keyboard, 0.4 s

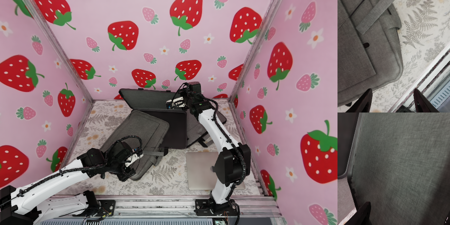R 61 588 597, -29 50 82, -24 -87 44, 69. L -205 730 239, 26 94 20, 62 0 -79, 60. Camera 879, -2 78 63, 100 2 0

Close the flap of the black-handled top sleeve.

R> d4 f21 s45 k2
